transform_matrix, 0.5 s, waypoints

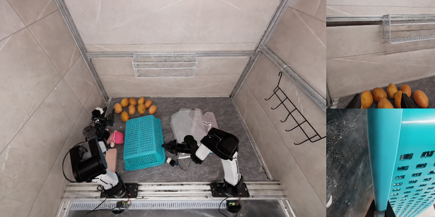R 241 57 62, 21 95 -22, 2 22 98, 9. L 387 386 262, 94 -28 20, -27 -96 -7, 45. Camera -128 60 879, 65 0 -76, -1 -100 -1
right matrix: -0.978 0.022 0.209 0.241 0.208 0.217 0.954 0.057 -0.024 0.976 -0.217 0.062; gripper: 0.009
left matrix: -0.213 -0.272 0.939 0.387 -0.006 -0.960 -0.280 0.386 0.977 -0.065 0.203 0.262; gripper: 0.045

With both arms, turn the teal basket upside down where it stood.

right matrix: -0.965 0.014 0.262 0.253 0.260 0.206 0.944 0.049 -0.041 0.978 -0.202 0.065; gripper: 0.000
left matrix: -0.213 -0.272 0.939 0.387 -0.007 -0.960 -0.279 0.386 0.977 -0.066 0.202 0.262; gripper: 0.046
